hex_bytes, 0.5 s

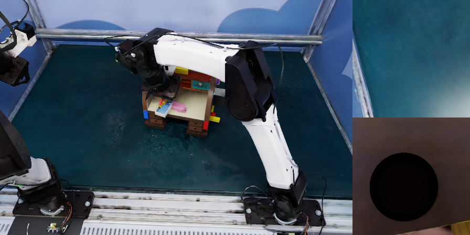R -23 553 606, 24 87 43, 91 -5 -40, 32. L -408 435 543, -6 85 52, 92 25 -31, 29. Camera 686, 0 74 68, 100 0 0

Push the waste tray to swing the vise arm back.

8097FF7E88138077FDA8A800800800800800800BCE
